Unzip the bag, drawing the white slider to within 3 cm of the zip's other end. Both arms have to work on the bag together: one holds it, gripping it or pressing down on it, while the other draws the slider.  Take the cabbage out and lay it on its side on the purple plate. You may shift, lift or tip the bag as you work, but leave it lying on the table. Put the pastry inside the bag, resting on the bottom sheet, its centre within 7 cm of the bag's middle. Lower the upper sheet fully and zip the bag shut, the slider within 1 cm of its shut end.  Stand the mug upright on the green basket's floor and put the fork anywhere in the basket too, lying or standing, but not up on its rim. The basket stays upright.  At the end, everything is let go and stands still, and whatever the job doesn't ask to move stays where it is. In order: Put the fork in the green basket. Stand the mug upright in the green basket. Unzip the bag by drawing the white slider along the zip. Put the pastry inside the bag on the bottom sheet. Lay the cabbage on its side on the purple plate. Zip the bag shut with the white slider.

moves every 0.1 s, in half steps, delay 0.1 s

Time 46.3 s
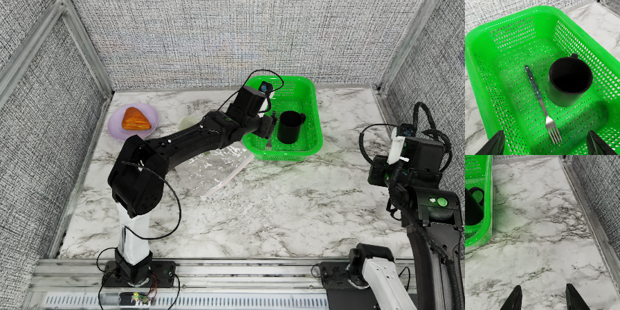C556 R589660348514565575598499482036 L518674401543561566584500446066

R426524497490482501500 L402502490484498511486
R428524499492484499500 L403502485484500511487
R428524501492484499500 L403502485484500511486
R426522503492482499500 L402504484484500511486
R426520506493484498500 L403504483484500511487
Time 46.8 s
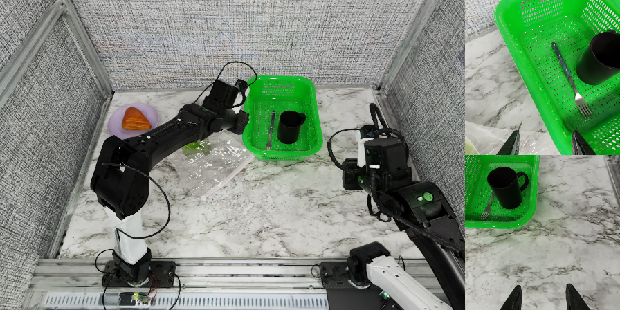C556 R570663348498568573600499504036 L499676403536570561586499449039

R427518507494484500500 L403506483484502511486
R423514508497482500500 L405506481484502511486
R423508511501482502500 L405504481484502511487
R420508511501482502500 L405504478484502511487
R417508511501482502500 L408504479484502511489
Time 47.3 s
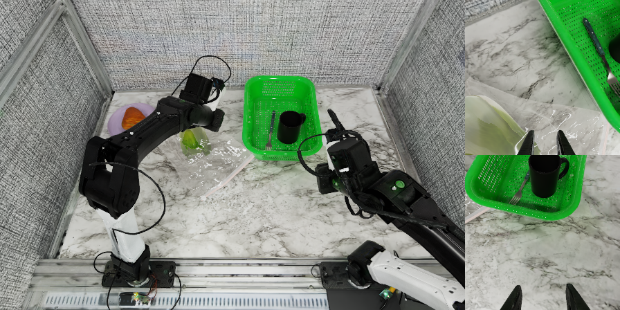C556 R553668348486572568598498522036 L480680404529579554588500453014

R417510511501482502500 L409500480484502511492
R416510509503482503500 L439492481488504508494
R414508510504482505500 L470484481494506502500
R413508509502482506500 L496478483498508501500
R413512506501482504500 L503478485500508500500
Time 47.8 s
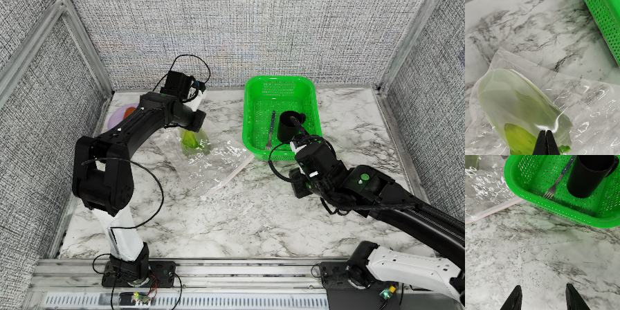C556 R537674348478575562593497537036 L467683404525584548589500454000

R409514504501482504500 L502476487
R408512503501482507500 L502474490
R406514501501482507500 L502476493
R405516500501482507500 L500478494
R404518498501482507500 L502486496
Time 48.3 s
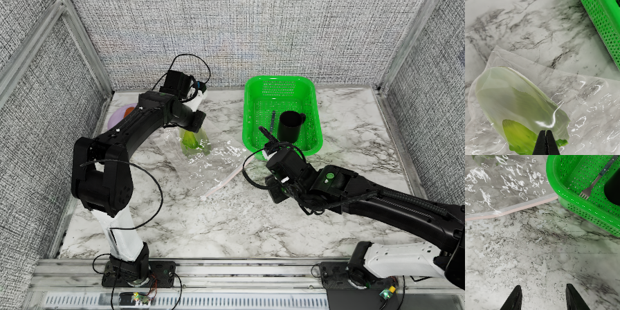C556 R523681347472577557588496548036 L468681402526584547588500452000

R404520498498482507500 L502494499
R405522497498482507500
R410520496498482507500 L500504500
R428510496501486507500 L501504502
R439506497500488506500
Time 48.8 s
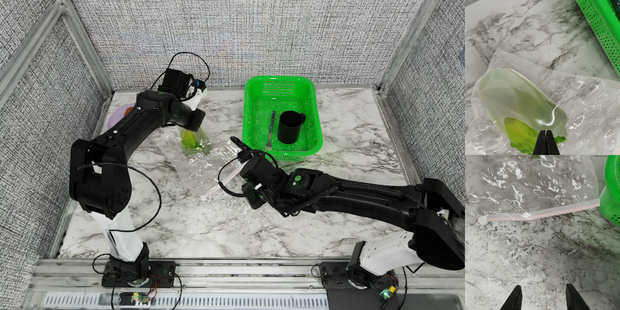C556 R506689346466579551581497558036 L467679402526584548588500452000

R443504498501490504500
R446506499501490504500
R452510496500490503500
R462506496500490503500
R463502497500492503500
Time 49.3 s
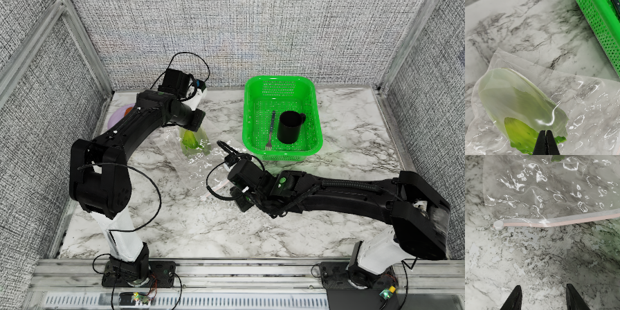C556 R499691346463579549579498562036 L467679402526584548588500452000

R466500497500492503500
R468502496500492500500
R469504495500492500500
R469504495500492500500
R476502497500494500500
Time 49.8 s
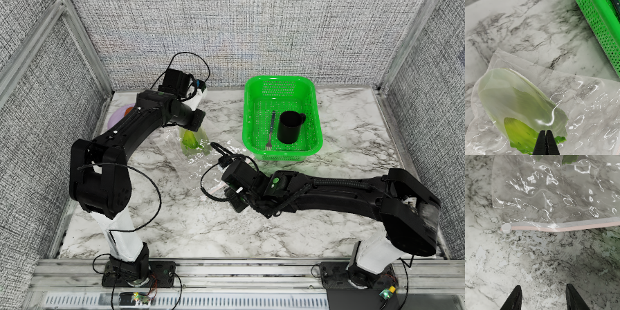C556 R495693345462579548577499564036 L468679402526584548588500452000

R482500497
R485498497
R487498498
R487498498
R487498498
R490498498
R493500498
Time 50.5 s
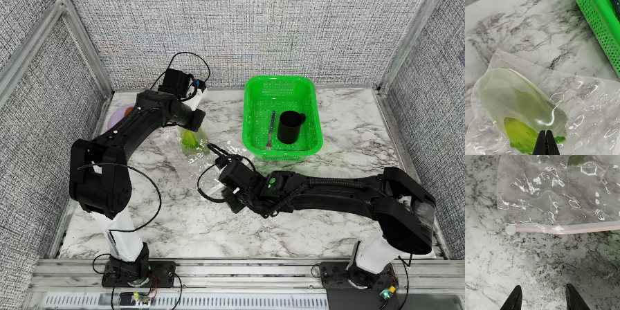C556 R493693345461579547576499565036 L468679402526584548588500452000

hold
hold
hold
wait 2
R477518501
R454538502500498500500
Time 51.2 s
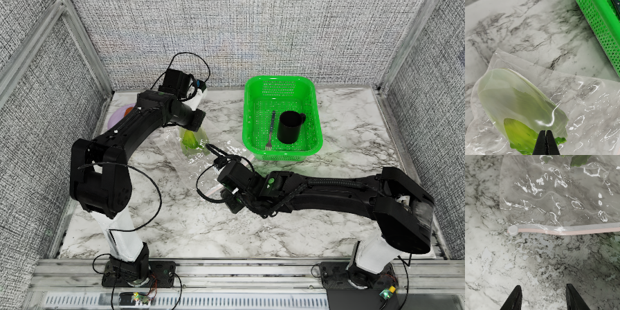C556 R492693345460579547575499566036 L468680402526584548588500452000

R450546503
R449550505501498502500
R448542507
R444532508502500506500
R451530510502502506500
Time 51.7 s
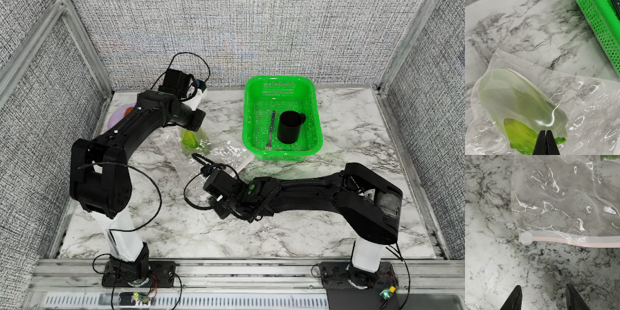C556 R482704345460580544572498569036 L468680402526584548588500452000

R464526510502504506500
R474524509501504504500
R478522508
R485516507
R491514508
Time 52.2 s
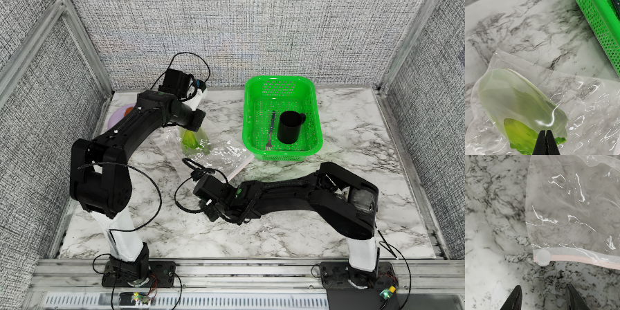C556 R475709346458580544572499570036 L468680402526584548588500452000

R497514508
R497518508
R499520508
R499520508
R501514507
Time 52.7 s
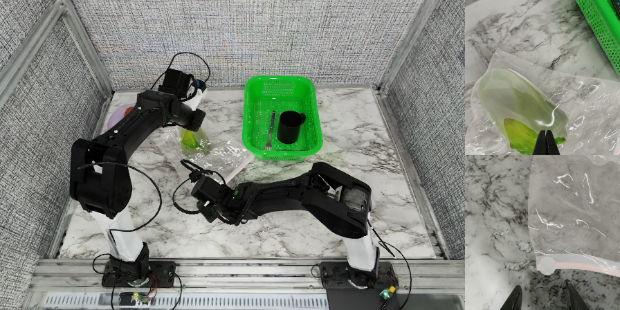C556 R473712346458579544572499570036 L468680402526584548588500452000

R504510507
R504506507
R505504506
R507506505
R507506505
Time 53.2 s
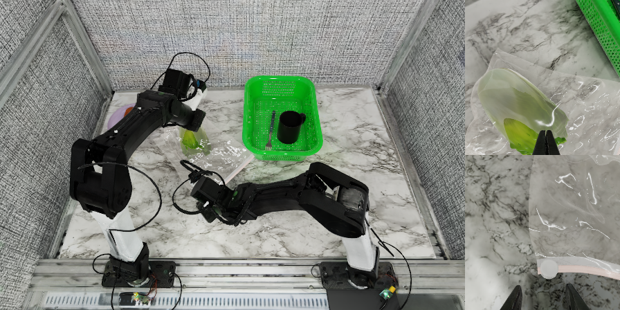C556 R473713346458579544572499570036 L468680402526584548588500452000

R507506505
R505506503
R505504503
R504502502
hold
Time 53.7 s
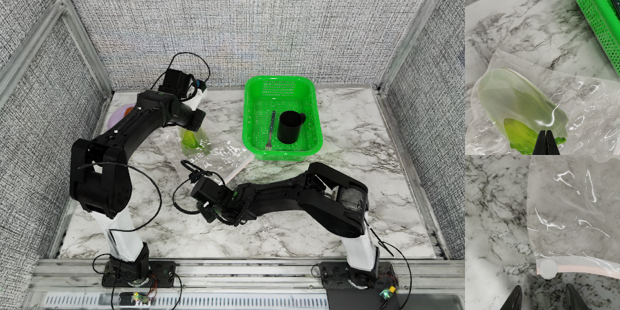C556 R473713346458579545572500569036 L468680402526584548588500452000

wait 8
R503506503
R501510507
R502514509500502500500
R502518509500502500494
R501520507500500500494
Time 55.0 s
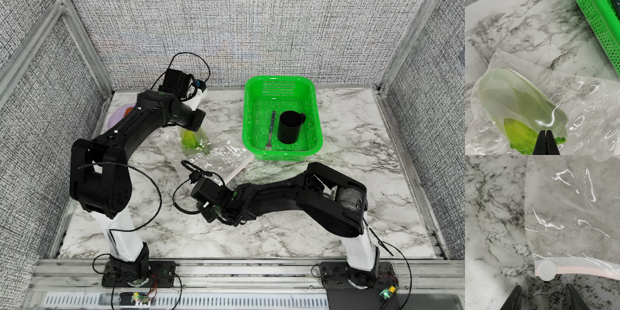C556 R473714347458579545573499568034 L468680402526584548588500452000

R502516506
R503512503
R504508502
R504508502
R506508500
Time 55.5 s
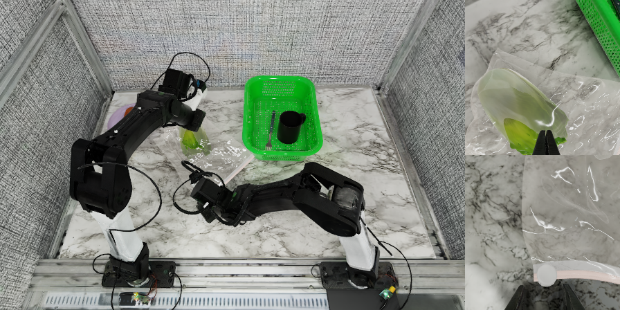C556 R472716348458579546573499568030 L468680402526584548588500452000

R506508500
R506508500
R503504500
R503504500
R502504499
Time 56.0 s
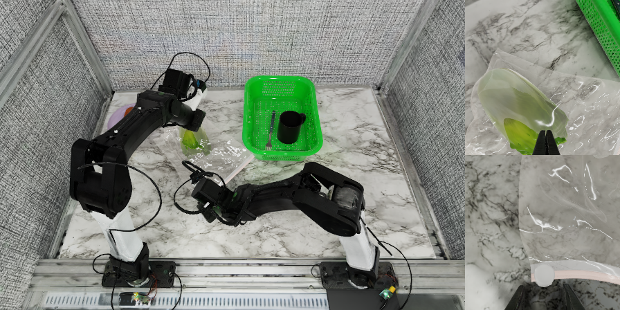C556 R473716348458578546573499568030 L468680402526584548588500452000

R502504499
R502504499
R502504499
R502504499
R503504497
R502504499
R502504499
R502504499499500498469
R502504499499500498469
R504504499500502497486
R504504499500502497486
R504504499500502497486
R504504499
R504504499
R504504499
R503504497
R504502499
R504502499
R504502502
R504502502
R504502502
hold
R496492501500504500490
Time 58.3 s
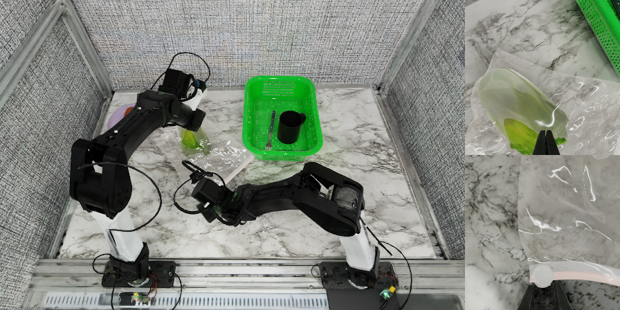C556 R473716348458578546573500568015 L468680402526584548588500452000

R490484503501508502490
R477484507501520502490
R467484510503530503490
R462484514502538506490
R459486514502542506490
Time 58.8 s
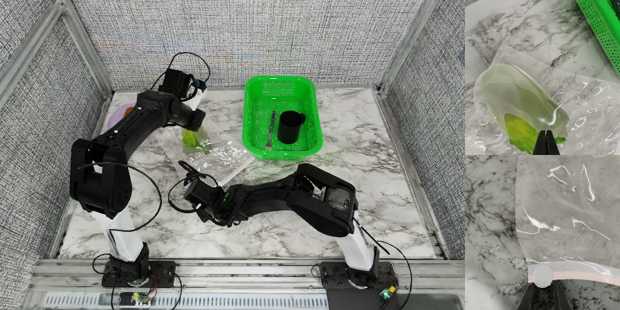C556 R469716349466579551581497559015 L468680402526584548588500452000

R452486518502540506490
R442486521501540507490
R434488525500538506490
R428490527498536504490
R433492526497532503490 L500524500
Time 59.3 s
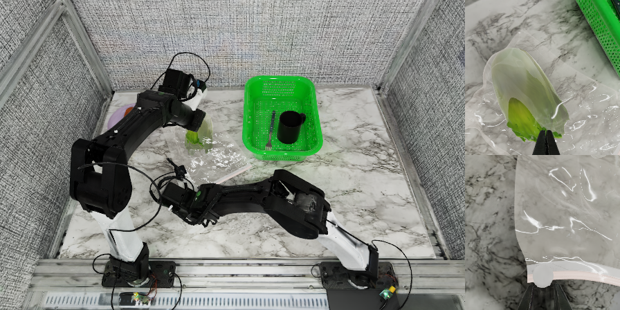C556 R456716353479579558593497537015 L468680402526584548588500452000

R444494521496528501490 L500542500
R459494514497524500490 L499558498
R480494507497516500490 L500548497
R496494498496508498490 L501536502
R505496496 L501528504
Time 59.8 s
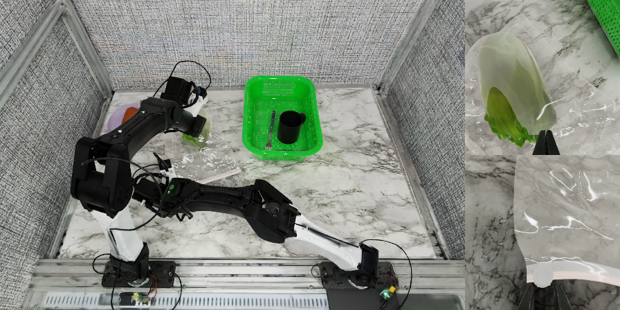C556 R447716357486579560597498525015 L468687402526584547588500452000

R500494497 L501530502
R496494495 L500532500
R496494495 L500524500
R496494495 L500522500
R495494497 L499522498
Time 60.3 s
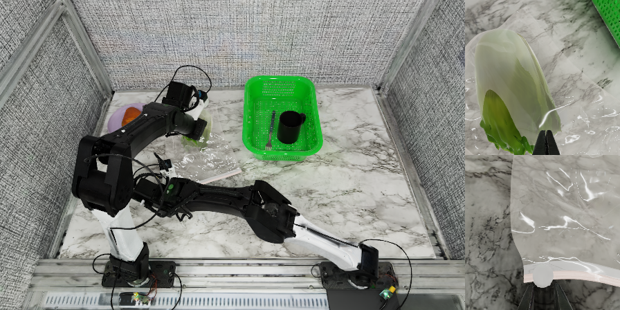C556 R448716357488579560597497524015 L468690402526584548588500452000

R495496497 L499528496
R495494497 L499532496
R495496497 L499526496
R496496498 L498524494
R497496497 L498524491
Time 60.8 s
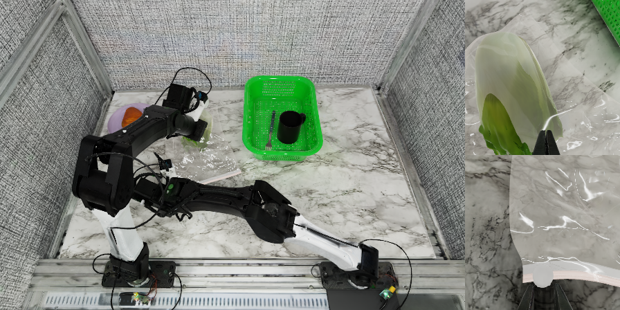C556 R447716357487580559597498523015 L468692403527583550588501452000

R499496498 L498524491
R497496497 L497522490
R499496498 L497522490
R499496498 L497522490
L497520490494498502500
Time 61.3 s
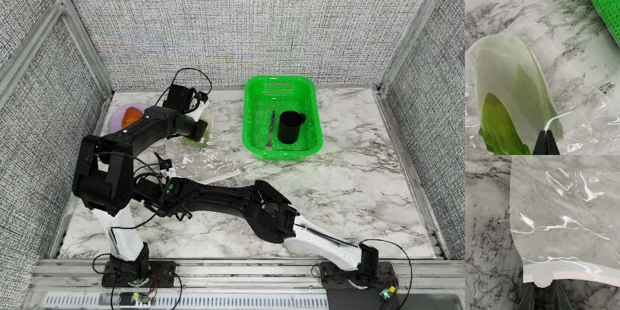C556 R447716357487580559597499523015 L468692403527582550588501452000

L495520488494498502500
L495518488494500502500
R500496500 L497518487493500501500
R500496500 L497518487493500501500
R500496500 L495518485491500502500
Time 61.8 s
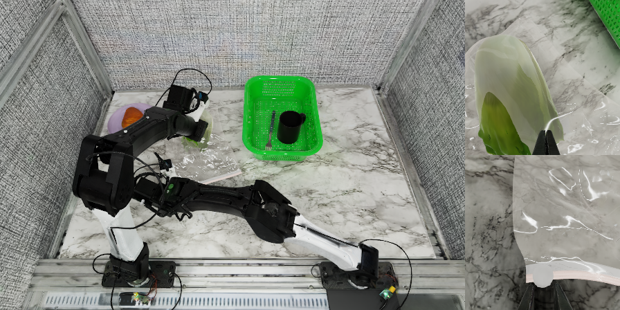C556 R447716356487580558597499523015 L469692404527582551587501451000

R500496500 L494518487491498502500
R501496502 L494518487491498502500
R500496500 L494518487491498502500
R501496502 L494516487491498502500
R520494504 L494516487491500502500
R538492510 L495516488493500501500
R564492516 L497514490494500502500
R580492523 L492514491494498502500
R593492528503506500490 L492514491494498505500
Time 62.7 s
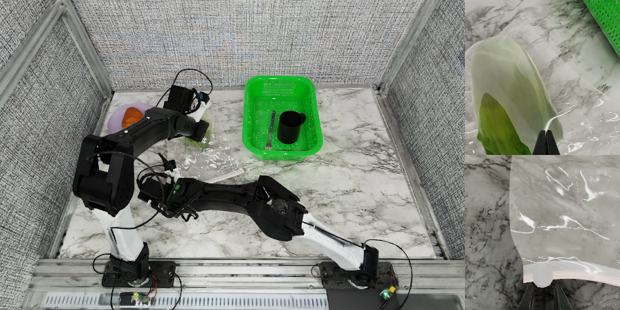C556 R452716356485580557596499527015 L470692403529581550587500450000

R595490534503508500490 L488514492494496505500
R597490536504510502490 L484514493494496505500
R598490537504510502490 L482514494494496505500
R601488538504510502490 L481514493495496507500
R601488538504512502490 L479514494495494507500
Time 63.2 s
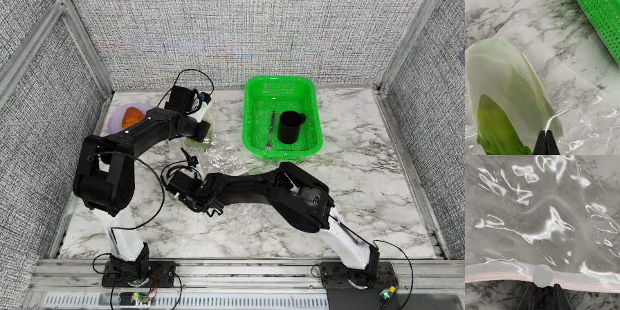C556 R469716359484581556596499529015 L471692403531581550586498449000

R601488535504512502490 L479514494494494508500
R601488535504512502490 L479514494494494508500
R573486527504512502490 L478514495494494508500
R568486524506512500490 L478514495497494508500
R562486520506512500490 L479512497497494508500
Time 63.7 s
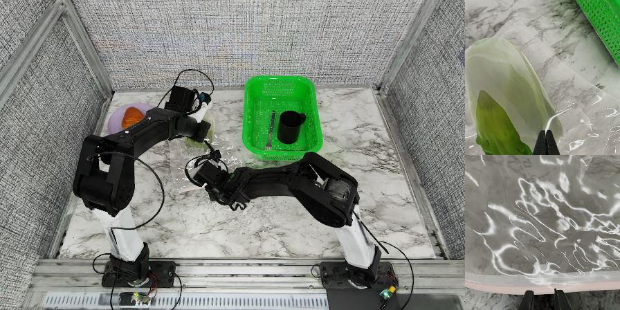C556 R485716364484581556596499529015 L471692402531581549586498449000

R566486522506510500490 L479512497497494508500
R551486520506510500490 L479512497497494508500
R546486516506510500490 L479512500497494508500
R540484516506510500490 L480512498497494508500
R543484516504510502490 L479512500497494508500
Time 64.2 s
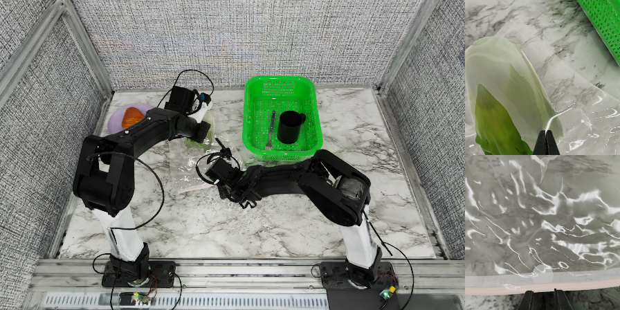C556 R493716366484581556596499528015 L471692402531581549586498449000

R540484516504510502490 L479512500497494508500
R536484514504510502490 L479512500497494508500
R532484512506510500490 L479512500497494508500
R532484512506510500490 L480512501498494507500
R532484512504508502490 L480512501498494507500
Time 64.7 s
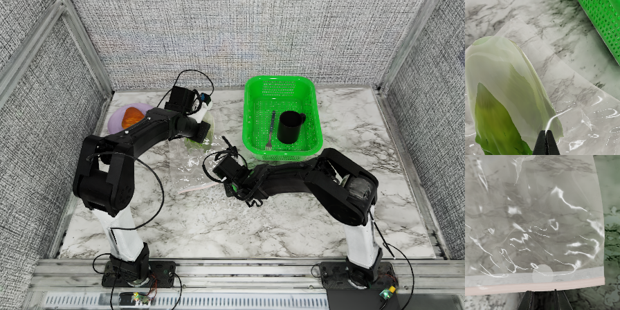C556 R498716367484581556596499528015 L471693402531582549586498449000

R529484512504508502490 L480512501498494507500
R522484510504508502490 L480510501498494507500
R515484508507508502490 L480510501498494507500
R512484508507508502490 L480512501498494507500
R512484508507508502490 L480512501498494507500
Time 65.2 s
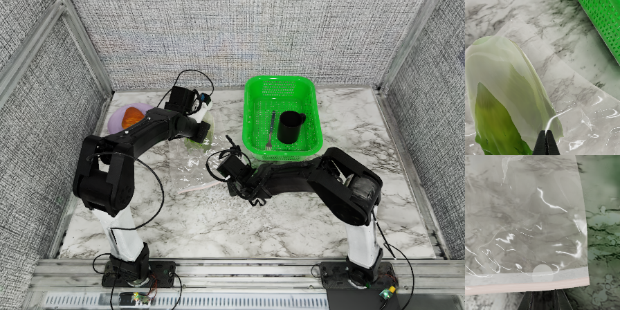C556 R500716368485581556596499528015 L471693402531582549586498449000

R512484508505508503490 L480512501498494507500
R509484508504508502490 L480510501498494507500
R505484509504508502490 L481512503498494507500
R502486509506506500490 L481512503498494507500
R501486510507506502490 L481512503498494507500
